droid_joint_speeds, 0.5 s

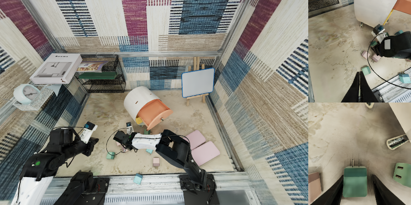R joints 64 123 83 -28 28 45, 274 88 16, 55 10 -83, 23 -97 4, 61. L joints -5 37 50 -63 13 16, 186 251 203, 58 -28 -77, -43 -90 0, 0. Camera -42 -62 800, 63 -1 -78, -3 -100 -1

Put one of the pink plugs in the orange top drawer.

[0.00, 0.01, 0.02, -0.02, 0.00, 0.01, 0.67, 0.00, 0.00, 0.00, 0.00, 0.00, 0.00, 1.00]
